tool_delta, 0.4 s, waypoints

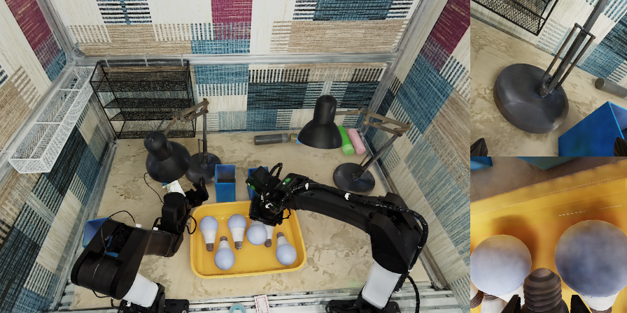R 77 795 418, -25 95 16, 95 28 -17, 37. L -153 767 532, 10 22 97, 86 -50 2, 92. Camera 886, 0 76 65, 100 0 0

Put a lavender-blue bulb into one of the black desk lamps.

R541485461534512520477 L522562497482504470500
